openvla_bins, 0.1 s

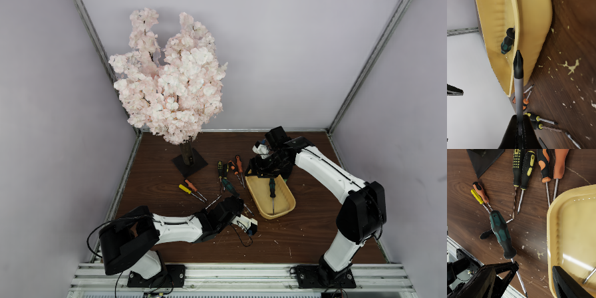R 126 104 827, -52 47 71, 85 17 51, 62. L 70 220 833, 52 -19 83, -43 78 45, 5. Camera 881, 0 -64 -77

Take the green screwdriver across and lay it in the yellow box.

127 128 128 128 127 128 173 130 127 127 130 136 132 0
